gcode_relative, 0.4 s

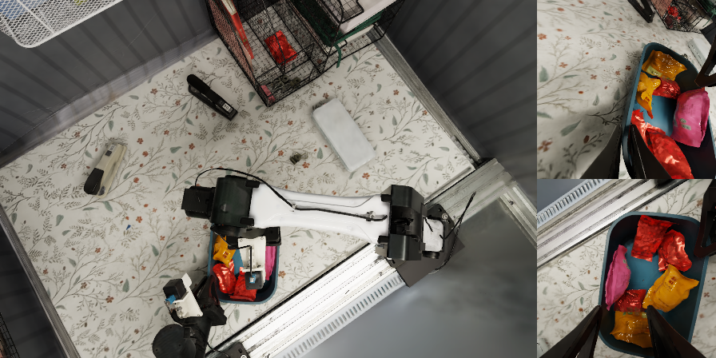R 213 34 116, -38 12 -92, 47 88 -8, 54. L 197 183 68, 58 -47 -66, -35 -88 32, 9. Camera 231 -6 774, 13 -9 -99, -55 -84 0

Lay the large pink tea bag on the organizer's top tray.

T1 G91 G1 X-12.0 Y14.1 Z-9.6 A0.9 B-0.2 C-2.3 S55.0
T2 G91 G1 X0.0 Y0.0 Z0.0 A0.0 B0.0 C0.0 S5.3
